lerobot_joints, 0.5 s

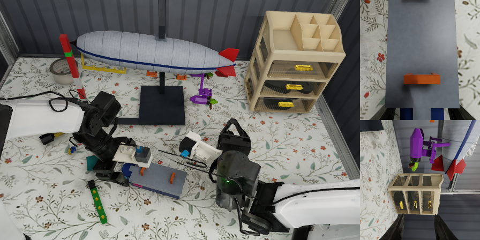R joints 59 72 17 46 69 -80, 266 -162 180, 98 -17 -7, 6 -5 100, 38. L joints -27 100 55 -39 30 80, 237 92 26, -14 -49 -86, -95 31 -2, 66. Camera -122 2 696, 63 -6 -78, -4 -100 5
{"right_j1.pos": 58.6, "right_j2.pos": 71.5, "right_j3.pos": 17.0, "right_j4.pos": 46.2, "right_j5.pos": 69.2, "right_j6.pos": -80.2, "right_grip.pos": 43, "left_j1.pos": -26.6, "left_j2.pos": 100.5, "left_j3.pos": 55.4, "left_j4.pos": -38.7, "left_j5.pos": 29.9, "left_j6.pos": 80.3, "left_grip.pos": 75}

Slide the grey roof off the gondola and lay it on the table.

{"right_j1.pos": 58.6, "right_j2.pos": 71.5, "right_j3.pos": 17.0, "right_j4.pos": 46.2, "right_j5.pos": 69.2, "right_j6.pos": -80.2, "right_grip.pos": 42, "left_j1.pos": -26.7, "left_j2.pos": 102.2, "left_j3.pos": 56.1, "left_j4.pos": -39.1, "left_j5.pos": 29.6, "left_j6.pos": 80.2, "left_grip.pos": 75}
